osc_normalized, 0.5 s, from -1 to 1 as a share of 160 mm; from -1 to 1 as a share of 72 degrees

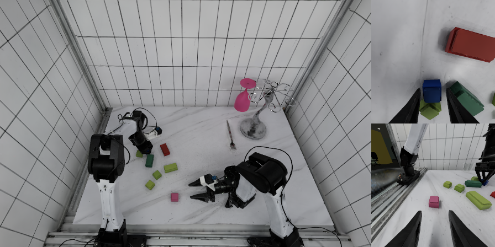R 200 22 59, -12 99 -10, 99 12 -1, 50. L 432 262 26, 9 -13 -99, -78 -63 1, 45. Camera -119 47 893, 64 1 -76, 1 -100 0

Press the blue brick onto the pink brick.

[0.000, 0.000, 0.000, 0.000, 0.000, 0.000, -0.06, -0.002, 0.000, 0.001, 0.001, 0.005, 0.002, 0.98]
